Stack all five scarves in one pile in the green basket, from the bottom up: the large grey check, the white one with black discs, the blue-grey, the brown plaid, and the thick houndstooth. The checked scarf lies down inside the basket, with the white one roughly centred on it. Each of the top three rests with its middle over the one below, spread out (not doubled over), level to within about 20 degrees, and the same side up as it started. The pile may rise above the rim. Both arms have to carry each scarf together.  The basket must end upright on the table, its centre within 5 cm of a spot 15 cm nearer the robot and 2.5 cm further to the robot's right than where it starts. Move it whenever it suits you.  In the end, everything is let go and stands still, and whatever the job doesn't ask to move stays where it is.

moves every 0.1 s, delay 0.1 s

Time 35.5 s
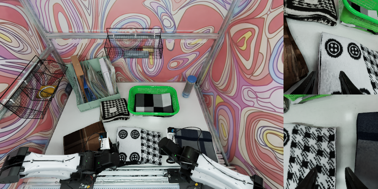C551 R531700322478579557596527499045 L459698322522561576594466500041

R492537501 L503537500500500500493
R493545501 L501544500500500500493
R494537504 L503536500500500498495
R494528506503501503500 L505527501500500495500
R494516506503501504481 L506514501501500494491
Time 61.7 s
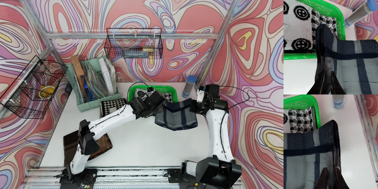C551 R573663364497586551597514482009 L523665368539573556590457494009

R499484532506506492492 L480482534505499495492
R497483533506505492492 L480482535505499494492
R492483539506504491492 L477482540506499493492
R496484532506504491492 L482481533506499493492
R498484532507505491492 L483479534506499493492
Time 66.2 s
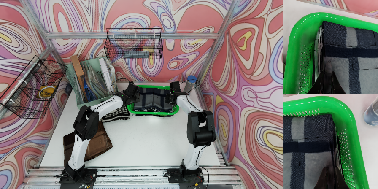C551 R554697402503583555598508483009 L490697408525574563596472495009

R505499501 L499501497
R505499500 L498501497
R504499500 L499501497
R503499500 L499501497
R503499500 L499500498
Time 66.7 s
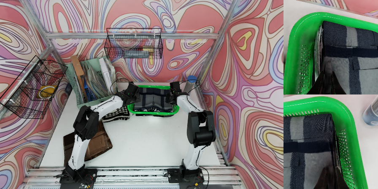C551 R554697402503583555598508483009 L490697408525574563596472495009

R503499500
R503499500
R503499501
R502499501
R502499501
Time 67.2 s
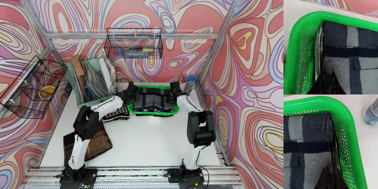C551 R554697402503584555598507483009 L490697408524574562596473495009

R502499501
R502499501
R502498501
R501499501
R501499501
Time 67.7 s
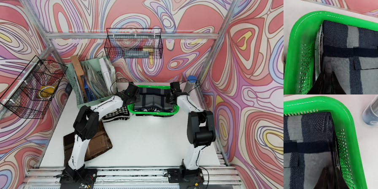C551 R554697402504584555598507483009 L490697407524574562596473495009

hold
hold
hold
hold
hold
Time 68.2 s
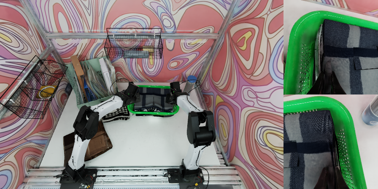C551 R555697402504583555598507482009 L490697407524575562596473495009

hold
hold
hold
hold
R499499501500500501520 L500499500500500501520
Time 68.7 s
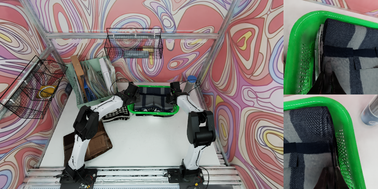C551 R555697402505583555598507482009 L490697407524575562596472496009

R499499501500500500520 L500499500500500501520
R497500500499498501515 L501498501501500500516
R481504495497491503500 L505491507504500497500
R479505494496489503500 L505490510505500496500
R481505494496490502500 L505490510505500496500
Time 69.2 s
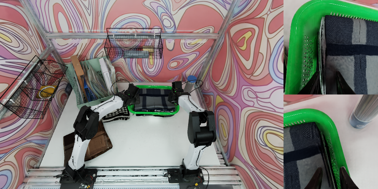C551 R561696404512581558596506472027 L489700404522579558597476496027

R482492490496491503500 L503477506505499496500
R483478488496492503500 L501466501505499497500
R484458488498494503500 L496451496504499498500
R484441488500495503500 L491435492503498498500
R474446482501494503500 L480445484503497498500
